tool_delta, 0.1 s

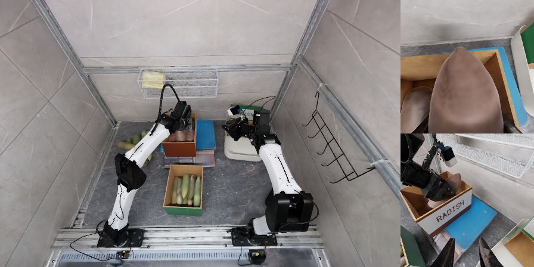R 117 590 530, -67 37 64, 69 -1 73, 30. L -87 687 628, 17 73 66, 98 -10 -14, 61. Camera 913, -1 78 63, 100 2 0

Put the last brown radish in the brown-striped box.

R500500500500500500499 L493498503501497501465
